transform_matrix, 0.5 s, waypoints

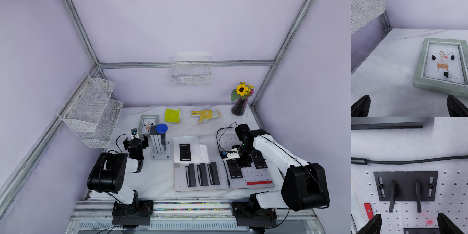R 223 -259 100, -2 3 -100, 100 5 -2, 67. L 375 347 95, 89 32 -33, 29 -95 -12, 95. Camera -117 64 879, 65 3 -76, 2 -100 -3
right matrix: -0.048 0.999 -0.024 0.223 0.998 0.049 0.029 -0.259 0.030 -0.023 -0.999 0.100; gripper: 0.067
left matrix: 0.355 0.295 0.887 0.375 -0.008 -0.948 0.318 0.347 0.935 -0.120 -0.334 0.095; gripper: 0.095

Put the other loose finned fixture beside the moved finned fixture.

right matrix: -0.052 0.999 -0.011 0.222 0.999 0.052 0.003 -0.268 0.003 -0.011 -1.000 0.082; gripper: 0.068
left matrix: 0.354 0.295 0.887 0.375 -0.008 -0.948 0.319 0.347 0.935 -0.120 -0.333 0.095
